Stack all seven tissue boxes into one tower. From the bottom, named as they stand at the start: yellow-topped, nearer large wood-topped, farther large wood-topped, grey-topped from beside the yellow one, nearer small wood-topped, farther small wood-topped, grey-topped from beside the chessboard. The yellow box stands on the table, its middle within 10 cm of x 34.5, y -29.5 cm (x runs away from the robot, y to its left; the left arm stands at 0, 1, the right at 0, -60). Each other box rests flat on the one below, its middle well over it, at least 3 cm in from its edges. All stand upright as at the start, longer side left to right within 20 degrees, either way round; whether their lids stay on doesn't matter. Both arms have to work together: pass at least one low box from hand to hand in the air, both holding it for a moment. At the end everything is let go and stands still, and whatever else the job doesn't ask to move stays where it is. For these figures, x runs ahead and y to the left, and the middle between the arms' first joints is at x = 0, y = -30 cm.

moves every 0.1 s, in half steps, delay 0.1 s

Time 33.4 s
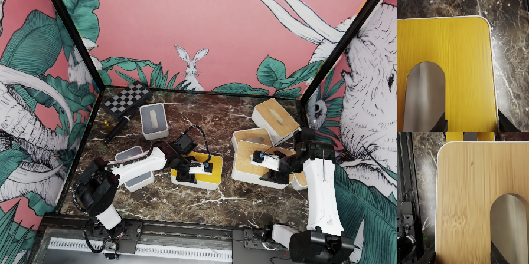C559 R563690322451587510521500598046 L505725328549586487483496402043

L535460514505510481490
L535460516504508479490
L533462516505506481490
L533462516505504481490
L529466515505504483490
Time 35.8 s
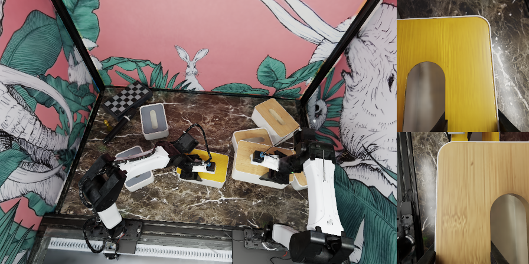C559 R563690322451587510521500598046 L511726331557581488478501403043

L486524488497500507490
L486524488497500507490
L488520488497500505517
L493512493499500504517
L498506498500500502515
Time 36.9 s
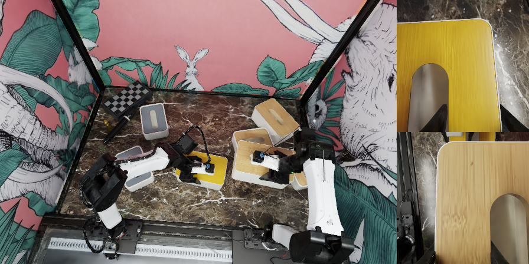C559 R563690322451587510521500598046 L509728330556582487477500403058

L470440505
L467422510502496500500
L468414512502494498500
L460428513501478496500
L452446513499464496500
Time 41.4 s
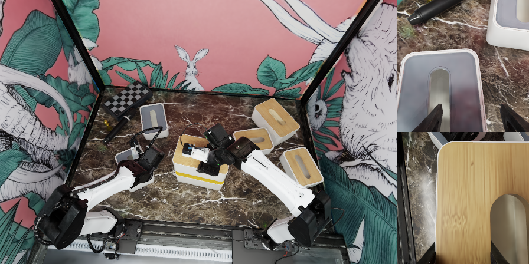C559 R506695331451586511522499598046 L443726349472574561591500542070

L486480511509490506500
L488482510507492505500
L491488506505496503500
L494496503
hold
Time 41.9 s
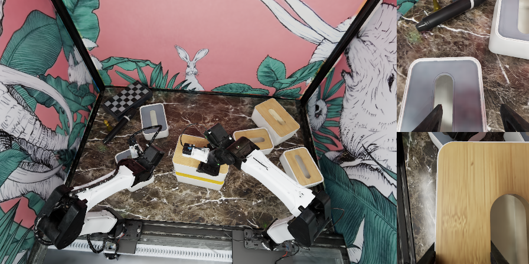C559 R506695331451586511522499598046 L441724351468571563589500546070

hold
hold
hold
R503514495
R505528493
R505536493
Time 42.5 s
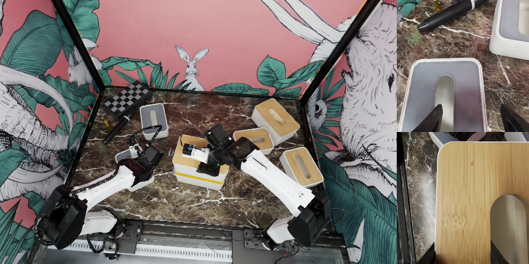C559 R506698330452587510522501598046 L441724351467571563589500546070

R502532498
R495518505507502507490
R491516508507502507490
R493510505
R496508503
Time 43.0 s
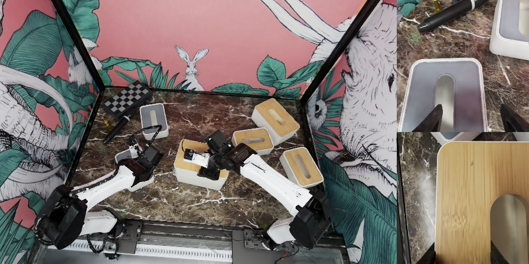C559 R506703330451586512521499598046 L441724351467571563589500546070

R498506502
R498506502
R498506502
R498506502
R498506502500502500515
R498506502500500500515
R498506502500500498514
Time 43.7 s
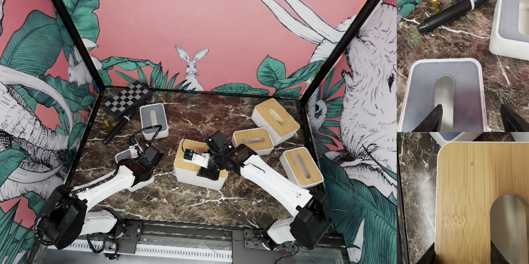C559 R506703331450585513522498598059 L441723351468571563589500546070

R505506495
R507508493495500495500
R509508492495502495500
R513496492495502495500
R517484491495502495500
R523462492
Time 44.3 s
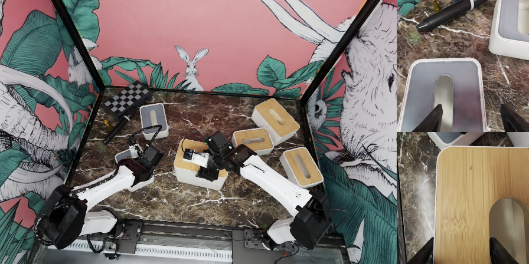C559 R506703330451586512521499598060 L441724351468571563589500545070

R526440495
R530424499
R538418499
R552426509500504502500
R562438517498508502500
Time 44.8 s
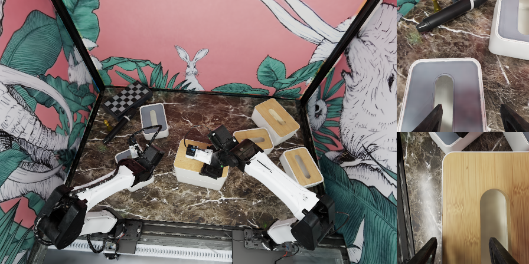C559 R510693331451586513524498597060 L441724351468571563589500545070

R570456526499510504500
R570466528499510504500
R567470530499508506500
R561470535501508508500
R558474538503508508500
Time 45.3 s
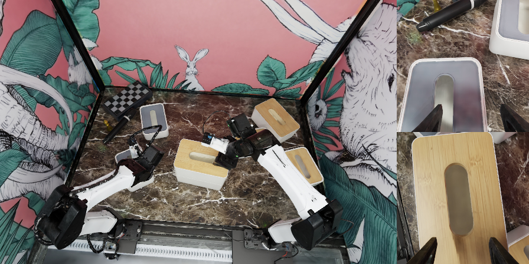C559 R525689339453587518535500594060 L441724351468571563589500545070

R556480541501508508500
R557486542501508508500
R555492547501510508500
R553498547499510508500
R551500547501508508500
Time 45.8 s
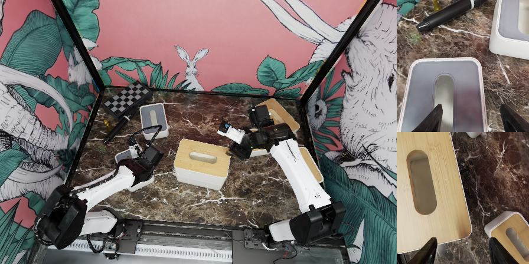C559 R538688349454585524545500589060 L441724351468571563589500545070

R550500552501510508500
R551500554503510508500
R549502558506510509515
R550504560508510509515
R548506560508512509507
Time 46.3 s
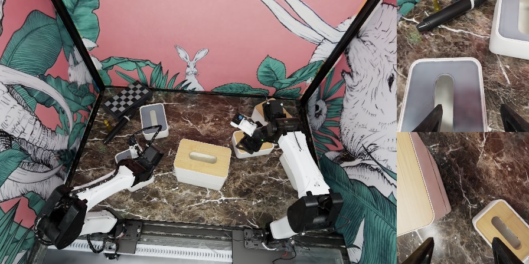C559 R550692358455585528554502584074 L441724351468571563589500545070

R548508562508512509500
R548508564510512508500
R549510566510512508500
R549510566510514508500
R549510566512514508500
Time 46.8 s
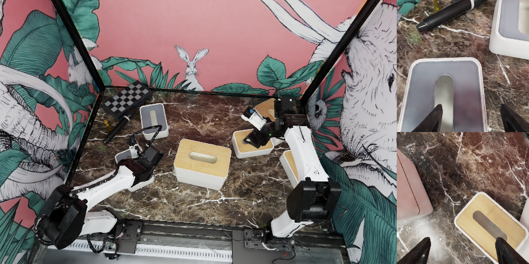C559 R560697369457584533563502578074 L441724351468571563589500545070

R551510566512514508500
R551512568512516508500
R551512570510516508500
R551512570509516506500
R553512569509518506500
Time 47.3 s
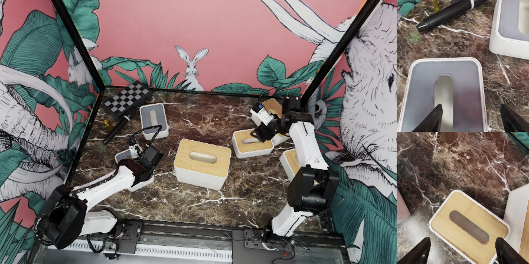C559 R571703379459582540571501571074 L441724351468571563589500545070

R555514567509518506500
R557516567509518506500
R557516567509518506500
R557516569509520506500
R555514565511518506500
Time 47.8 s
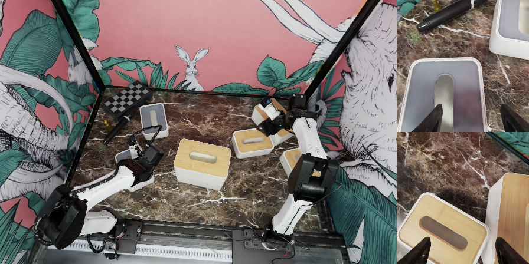C559 R581709390463581546579501562074 L441724351468571563589500545070

R542506551509514506500
R539504546509512504500
R536500542509512504500
R536502542509510504500
R535504536507510503500
